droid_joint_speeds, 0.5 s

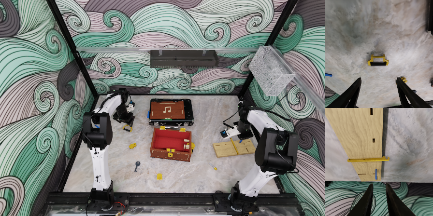R joints -11 101 72 -56 13 -108, 320 -405 87, 5 -24 -97, 99 11 3, 28. L joints -4 126 106 -71 0 18, 420 275 75, -1 0 -100, -38 -93 0, 74. Camera -139 40 871, 65 1 -76, 0 -100 0

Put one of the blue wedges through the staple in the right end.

[0.00, -0.01, -0.01, 0.01, 0.01, 0.00, 0.69, 0.00, 0.00, 0.00, 0.00, 0.00, 0.00, 0.20]
